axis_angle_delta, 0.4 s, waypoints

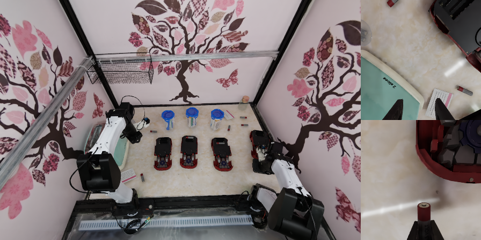R 165 -372 50, 27 -6 -96, -21 -98 1, 13. L 310 304 181, 18 0 -98, -70 -70 -13, 39. Camera -150 49 860, 65 0 -76, -3 -100 -3

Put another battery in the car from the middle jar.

right position: 5.4 8.2 5.2; rotation: 0.00 0.00 1.00 41.0; gripper: 0.0
left position: 0.0 0.0 0.0; gripper: 3.9
